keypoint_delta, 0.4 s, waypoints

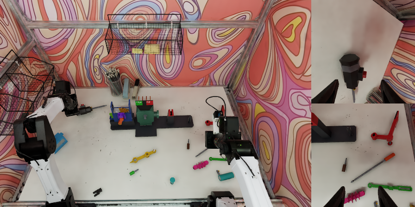R 250 696 388, 0 79 62, 100 0 0, 50. L -464 785 635, -18 83 52, -23 -55 80, 66. Camera 880, 0 77 64, 100 0 0

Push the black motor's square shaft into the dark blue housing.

R500500500495500500504500500 L503514496505513493509506478
